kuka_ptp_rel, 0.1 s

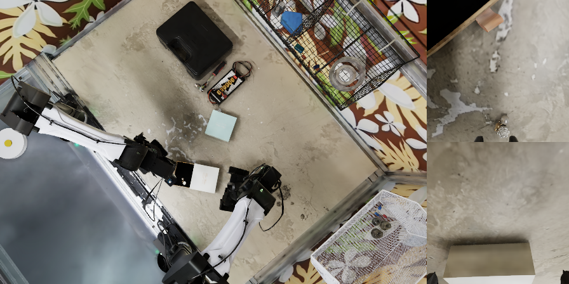R joints 6 103 68 -66 -17 57, 265 -225 61, -21 27 -94, -80 -60 1, 94. L joints -66 105 69 -53 -1 21, 137 8 45, 1 -2 -100, -100 -5 -1, 21. Camera 278 -135 924, 6 7 -100, 77 -63 0

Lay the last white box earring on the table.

R: GRIP(94.6)
L: PTP_REL {A1 0.16, A2 2.77, A3 4.86, A4 0.18, A5 1.83, A6 5.37}
L: GRIP(20.8)
